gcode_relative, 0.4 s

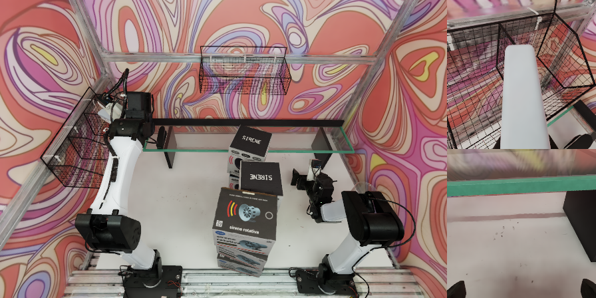R 415 -299 90, 96 0 -29, -1 -100 -4, 92. L 382 424 385, 53 73 -42, 84 -51 17, 24. Camera -155 54 881, 66 2 -75, 3 -100 0

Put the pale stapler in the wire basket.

T2 G91 G1 X0.9 Y-0.5 Z-0.4 A-0.1 B-0.1 C-0.2 S13.8
